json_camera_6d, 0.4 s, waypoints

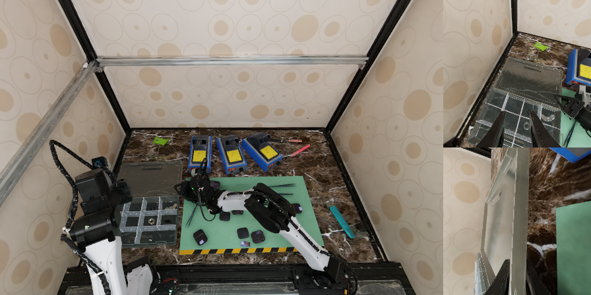R -199 185 974, -80 -10 60, 46 55 70, 15. L -335 122 682, -28 -19 94, 94 -27 23, 28. Camera 898, 1 -63 -77
{"right": {"position": [-0.199, 0.185, 0.974], "rotation": [0.398, -0.828, 0.395, 0.457, 0.552, 0.698], "gripper": 0.015}, "left": {"position": [-0.335, 0.122, 0.682], "rotation": [-0.210, -0.945, -0.250, 0.936, -0.268, 0.229], "gripper": 0.028}}

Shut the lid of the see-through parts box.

{"right": {"position": [-0.193, 0.160, 0.953], "rotation": [0.399, -0.906, 0.139, 0.436, 0.321, 0.841], "gripper": 0.008}, "left": {"position": [-0.335, 0.121, 0.682], "rotation": [-0.206, -0.946, -0.251, 0.937, -0.264, 0.226], "gripper": 0.026}}
